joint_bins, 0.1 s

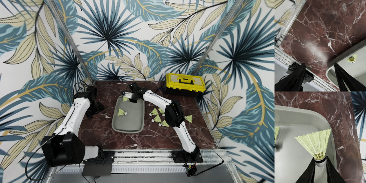R joints 42 138 120 -39 -2 -41, 443 102 83, 38 40 -84, 93 -19 33, 26. L joints 4 82 71 -74 -6 -39, 256 342 155, 7 11 -99, 70 -72 -3, 73. Camera -43 58 798, 62 -2 -78, -1 -100 2

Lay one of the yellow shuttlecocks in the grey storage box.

128 131 132 127 127 126 31 128 128 128 128 128 129 199
